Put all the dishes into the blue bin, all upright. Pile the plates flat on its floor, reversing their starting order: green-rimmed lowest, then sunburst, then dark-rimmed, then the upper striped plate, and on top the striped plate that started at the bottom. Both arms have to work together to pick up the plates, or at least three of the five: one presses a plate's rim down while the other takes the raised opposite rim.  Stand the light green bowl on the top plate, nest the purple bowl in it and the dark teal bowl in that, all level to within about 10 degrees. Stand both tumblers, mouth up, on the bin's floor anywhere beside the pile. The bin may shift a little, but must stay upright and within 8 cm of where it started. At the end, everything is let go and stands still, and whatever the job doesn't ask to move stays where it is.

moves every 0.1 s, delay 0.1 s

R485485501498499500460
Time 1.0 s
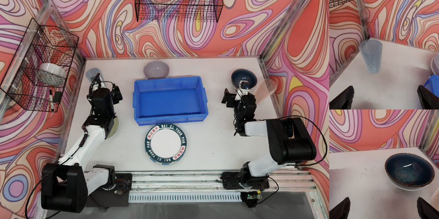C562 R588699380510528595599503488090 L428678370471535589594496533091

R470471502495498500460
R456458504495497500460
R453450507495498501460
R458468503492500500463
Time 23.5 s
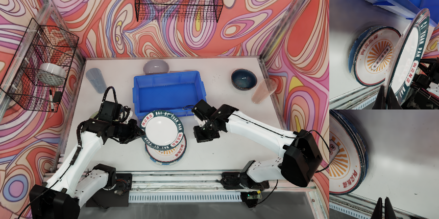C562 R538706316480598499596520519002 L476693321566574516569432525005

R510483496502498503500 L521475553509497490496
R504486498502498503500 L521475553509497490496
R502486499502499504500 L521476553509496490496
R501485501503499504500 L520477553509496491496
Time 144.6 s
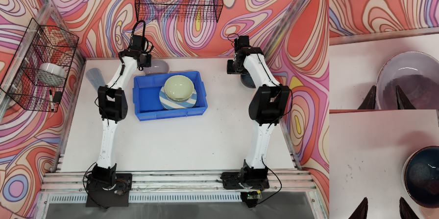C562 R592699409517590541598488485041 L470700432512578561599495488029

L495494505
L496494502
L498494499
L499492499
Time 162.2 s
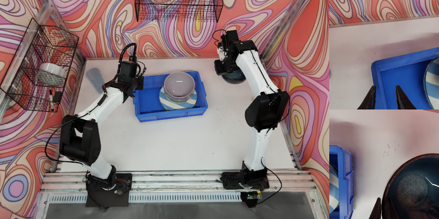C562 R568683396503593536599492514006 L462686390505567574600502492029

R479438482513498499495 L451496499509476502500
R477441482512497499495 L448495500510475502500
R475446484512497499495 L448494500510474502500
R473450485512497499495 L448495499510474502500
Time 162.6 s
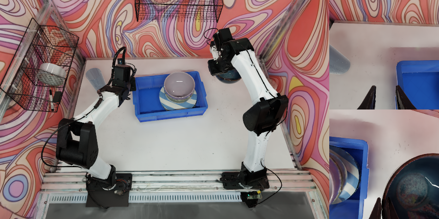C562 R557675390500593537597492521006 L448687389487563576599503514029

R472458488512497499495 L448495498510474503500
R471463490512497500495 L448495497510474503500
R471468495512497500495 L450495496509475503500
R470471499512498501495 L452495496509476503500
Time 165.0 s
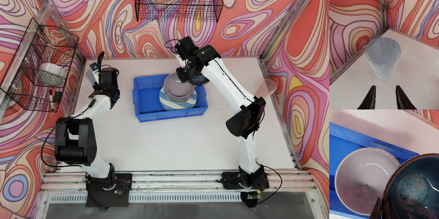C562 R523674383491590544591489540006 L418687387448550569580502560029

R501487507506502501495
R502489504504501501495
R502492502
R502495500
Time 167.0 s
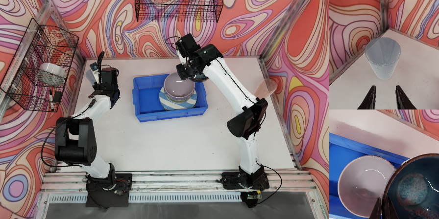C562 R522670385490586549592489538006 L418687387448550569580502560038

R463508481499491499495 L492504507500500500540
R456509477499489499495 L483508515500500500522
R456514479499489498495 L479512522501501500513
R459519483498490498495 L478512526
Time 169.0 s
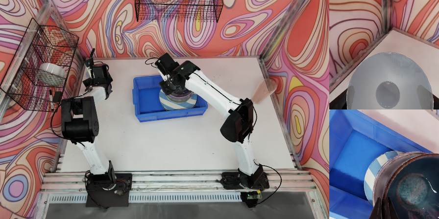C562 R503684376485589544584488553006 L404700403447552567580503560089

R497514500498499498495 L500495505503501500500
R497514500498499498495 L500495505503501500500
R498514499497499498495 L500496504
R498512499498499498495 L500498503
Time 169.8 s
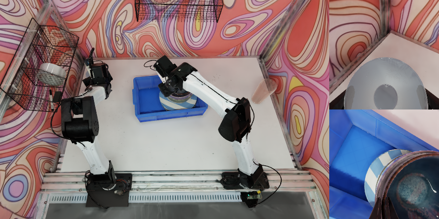C562 R502689375486590541583488554006 L404698404448550569581501559089

R501496501
R501497501
R501496501
R501497501
R500497501
R500497500
R500497501
R501497501500500500525 L500500499500500500466
R501497501500500500525 L500500499500500500466
R500497500500500501519 L500500499500500500476
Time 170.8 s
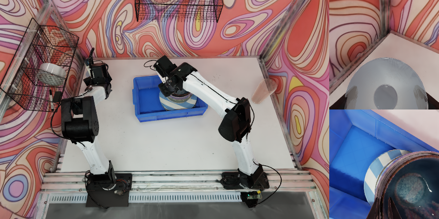C562 R503688376487590543583487554019 L404698404448550569581501559080

R499499496 L500500499500500500476
R499501495497500501500 L500500499500500500476
R500502494497500501500
R502486489497500501500 L503488497
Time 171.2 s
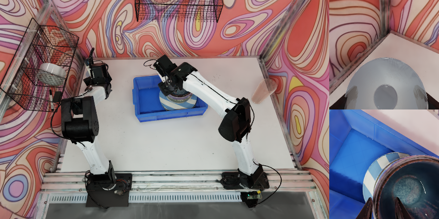C562 R502688377487589544583486554029 L404698404448550569581501559080

R505470484 L505476494
R511458481498501500500 L519460492500505500490
R517455479499503500500 L532445489500510500490
R526473479499505499500 L541437492502514500490
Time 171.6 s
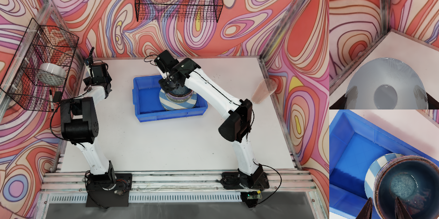C562 R503679375485588545583487554029 L405696403449552568581503558080

R531490482499506499500 L544437496504515500490
R534502488500507499500 L540447495502515500490
R523506496501506500500 L527467494500510500490
R521507504503507501500 L528470493499511500490
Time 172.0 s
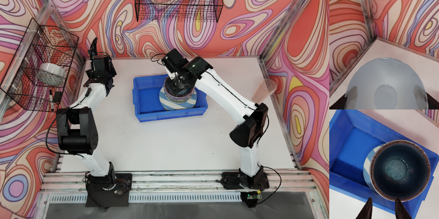C562 R512673368487588545585487551029 L417680402459550576589501546080

R523507506504508502500 L531466493500512500490
R528508504504509501500 L537456493501514500490
R522503504504508502500 L531457494503511499490
R524500505505508503500 L532456494504512499490
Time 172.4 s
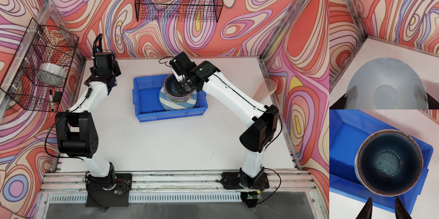C562 R519675368489588547588486546029 L425676402468553579593502536080

R529503504506509503500 L534461492503513500490
R529507503504508501500 L530468492502512500490
R533506504505510502500 L535467492502514500490
R535505505507511503500 L537465492503515499490
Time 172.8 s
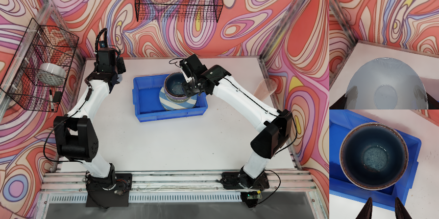C562 R528675368491585551591486540029 L434669401478553582597502525080

R542509503506512502500 L543466491503517499490
R546507503507512502500 L548467490504518499490
R544505505508512503500 L549472489504519499490
R544506504508512503500 L549477489504519499490
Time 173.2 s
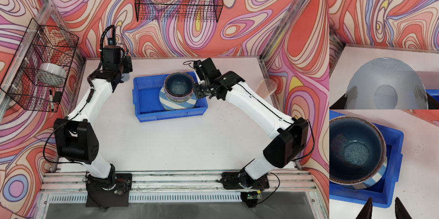C562 R541676367495583556595486529029 L446665400490553584599502510080

R543507505508512503500 L548482490504519499490
R543508505507511502500 L548485490504519499490
R544508505507511502500 L548489490504519499490
R544508504507510502500 L548493491504519498490
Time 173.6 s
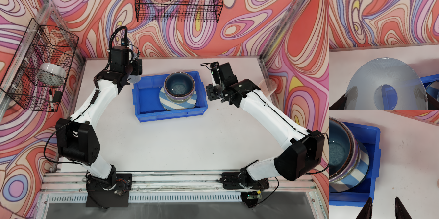C562 R556677367499579562598488516029 L460665398506554584600502492080

R543508503507510502500 L546497492504519498490
R542508503507509502500 L545501493504518498490
R540508503507508502500 L541504494503516498490
R540509503507508502500 L538505495503515498490
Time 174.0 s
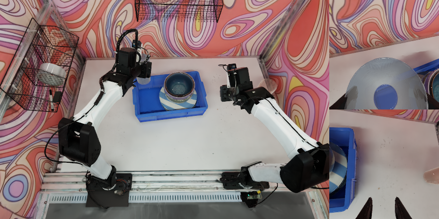C562 R572678366507574567599489502029 L473665396521553582597501475080

R540509503507508502500 L527504497503511499490
R540509503507508502500 L516503498502507499490
R540509503507507503500 L509500499502504499490
R539509503507507503500 L507499499502503499490
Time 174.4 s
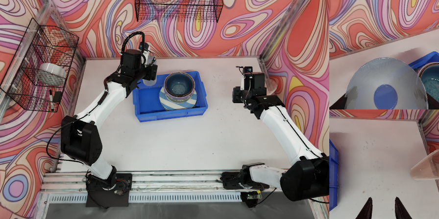C562 R587680365514570570599490490029 L479667395528553580594501467080

R539508504507507503500 L507499499502502499490
R538507504507506502500 L506499499502502498490
R538507504507506502500 L506499499
R536507504507505502500 L504499499
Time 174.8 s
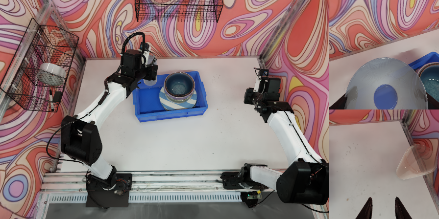C562 R601682364521567571597493478029 L480667395529552580594501466080

R524506504506503502500 L503497500
R519506505505502502500 L501497500
R516506505505501502500 L500499499
R517507504504502502500
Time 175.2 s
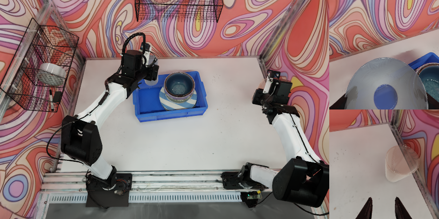C562 R611682364525563573596496471029 L481667395531551581593500464080

R515508503503502501500
R511509504502501501500
R509510504 L500498500
R509511503501500502500
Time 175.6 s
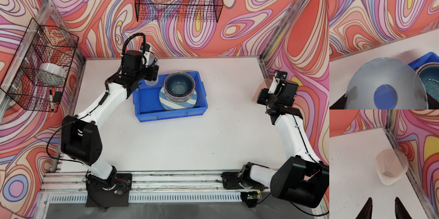C562 R616681364528561574594497467029 L481667395531551581593500464080

R508513503501500502500
R508514503
R507515504500500502500
R505513504 L500498500
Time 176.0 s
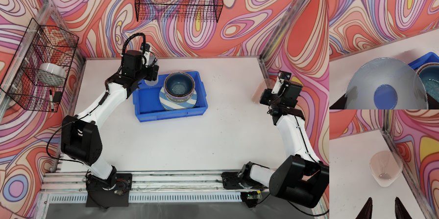C562 R620681364529560575594499465029 L481667395531551581593500464080

R501513504
R500512503
R500513503
R500513503 L499498500
R500513503
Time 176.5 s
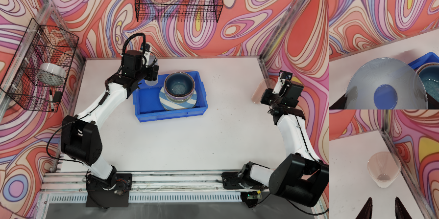C562 R620682364529559575594499465029 L481667395531551581593500464080

R500511502 L499498500
R499506502
hold
hold
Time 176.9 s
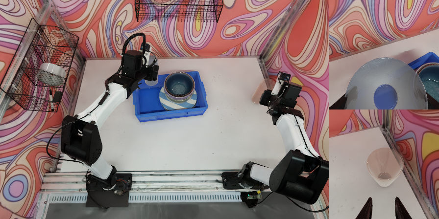C562 R620685365528560575594500465029 L481667395531551581593500464080

hold
hold
hold
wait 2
R500501499500500500540 L499511499
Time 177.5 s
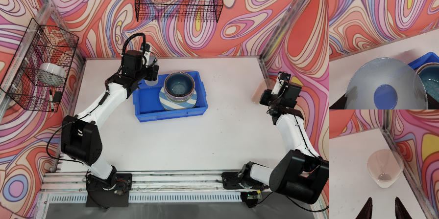C562 R620684365528560575594500466029 L481667395531551580593500464080

R500501499500500500540 L499523499
R505508510500500500540 L498538499
R511514522500500499522 L498547498
R514520530500500499513 L499548501
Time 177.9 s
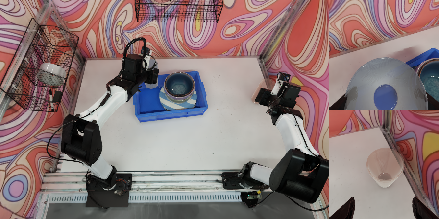C562 R621687366527561574594500466082 L481674394530552580593500464080

R515515532 L500543504503500499490
R513498528506500498500 L501534506504500499490
R513488529508500497500 L501533506
R512485527509500497500 L500529505
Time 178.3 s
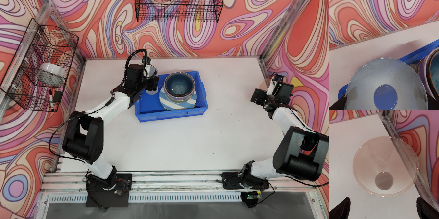C562 R623698372526566571594499466089 L480685393530552580593500464080

R511489526507500498500 L500528504
R510493521505500498500 L499529503
R509492519505501499500 L499527502
R508490517505501498500 L499526501
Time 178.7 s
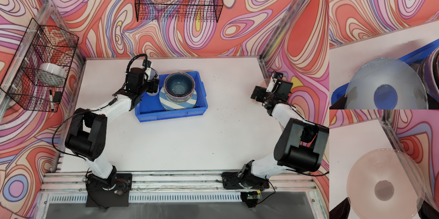C562 R625700377526564572594500466089 L481689394531550581593500464080

R508489516505501498500 L499524500
R508490515505501499500 L499524500
R508490515504501499500 L498525499
R507491515504501499500 L498526499
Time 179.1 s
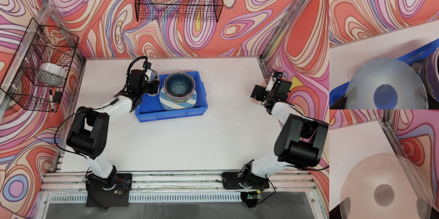C562 R626701379527563573594499466089 L481692395531549582593500465080

R507489512504501499500 L498524498
R506488510504501499500 L498521499
R505487508504501499500 L498518498
R505487508504501499500 L498517498
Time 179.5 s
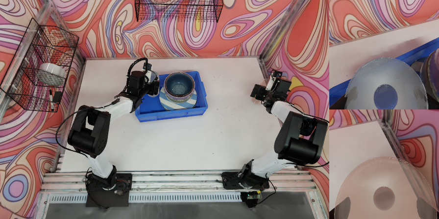C562 R627702381527563573594499466089 L481694395531548582593500465080

R505487508504501499500 L498518498
R505488508503501499500 L498518498
R504489506 L498517498
R503494504 L499511498
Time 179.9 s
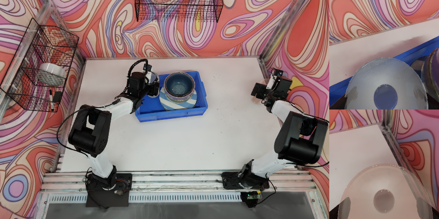C562 R627700382527561575594499466089 L481696395531549581593500465080

L500504499
L500504499
L500504499
L500504499
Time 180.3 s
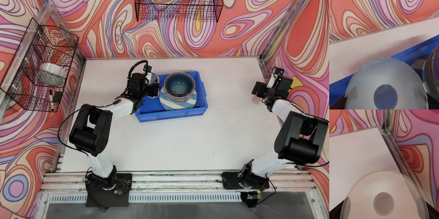C562 R628699383527560575594499466089 L481697395531549582593500464080

L500504498
L500504499
L499504499
L500504499
L500503499
L500503498
R500501499500500500466 L499503499498500500514
R500501499500500500466 L500503499498500500511
R500500499500500500478 L500503499498500500509
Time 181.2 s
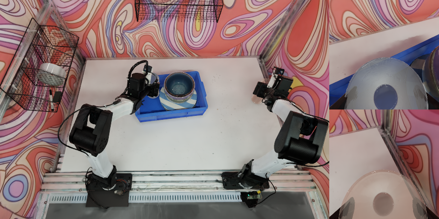C562 R628699383528560575594499465078 L481697395531549581593500464084

R500501499500500500478
R500501499500500500478 L500496500
L500495501
R499486499 L496483491
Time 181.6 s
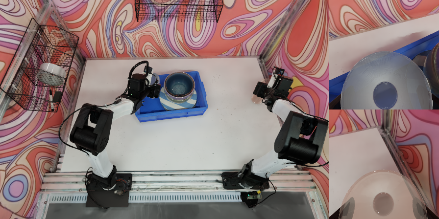C562 R628699383528560575594499465078 L481699394531551580593500464089

R499470499 L493471481
R491452498500498500490 L489460471
R483435497502496500490 L487451468503499499500
R474430496504494499490 L485459473502498499500
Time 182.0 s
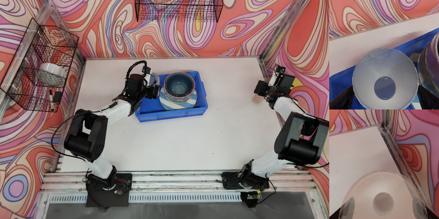C562 R628694383527563573594500465078 L479693389531551580593500464089

R468437495503493499490 L483474478498497501500
R463450494501492500490 L480487481495496502500
R472469494499494500490 L484495486495496502500
R474469493499495500490 L480494489495495501500
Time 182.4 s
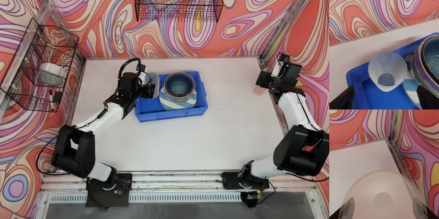C562 R620677383523560576596500471078 L475683383530551581594500465089

R472463492500495500490 L477493490496494501500
R467452493502494499490 L471493491496492501500
R473454494504495499490 L478490493498493500500
R472456493504495499490 L476490492497493500500
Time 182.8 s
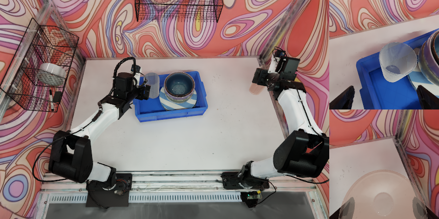C562 R613670382519563575597499476078 L468684380525556579595500470089

R470460491503494500490 L472492490496492501500
R470466491502494500490 L472491491496492501500
R466463491503493500490 L468489490496490501500
R464462490504493500490 L465489490495489501500
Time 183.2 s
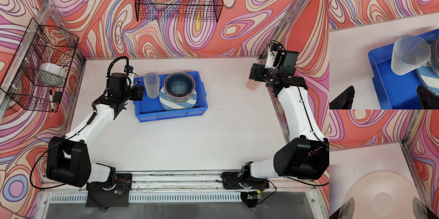C562 R605663382515563576598499482078 L460685377519561577597499476089

R459462489504492500490 L459488489495488501500
R457463488504492500490 L456486489495487502500
R457467488504492500490 L459487488495488502500
R457470488503492500490 L462487488494489502500
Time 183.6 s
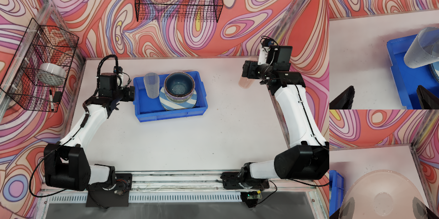C562 R593656381508563578600499491078 L448685374510567573599499488089

R456474487503491500490 L466489489495490502500
R456476487504491500490 L469489490496491502500
R456479488504491501490 L480490492498495502500
R456480488504492501490 L489488495500497502500
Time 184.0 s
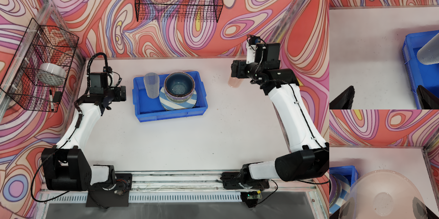C562 R578652379499563578600499502078 L438685371502573569600499498089

R456479488505492501490 L496487498
R456480489505492501490 L498485500503499502500
R457483490504492501490 L498484501504499502500
R457484491504492501490 L498484502504499502500
